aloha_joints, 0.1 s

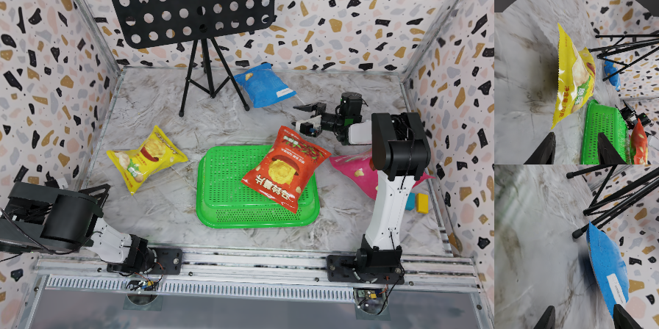R joints 4 127 66 31 -57 -85, 481 -128 66, 40 87 -27, 56 0 83, 51. L joints 86 88 38 -76 62 61, 158 418 115, 87 -34 -36, 18 -46 87, 42. Camera -138 11 851, 48 2 -88, 4 -100 0
[1.494, 1.529, 0.660, -1.319, 1.083, 1.057, 0.45, 0.062, 2.216, 1.154, 0.533, -1.002, -1.487, 0.54]

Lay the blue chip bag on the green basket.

[1.494, 1.529, 0.660, -1.319, 1.083, 1.057, 0.44, 0.108, 2.403, 1.244, 0.943, -0.914, -1.610, 0.54]
